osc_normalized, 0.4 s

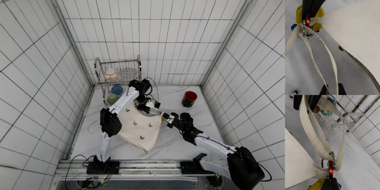R 302 -103 156, 71 63 -33, 69 -52 50, 3. L 314 11 186, -17 -39 -91, -91 42 -1, 11. Camera -124 56 882, 65 -1 -76, 0 -100 1

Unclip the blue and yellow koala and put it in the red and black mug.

[0.002, -0.004, 0.003, -0.022, -0.016, 0.010, 1.00, 0.003, -0.002, -0.004, 0.000, -0.001, 0.001, 1.00]
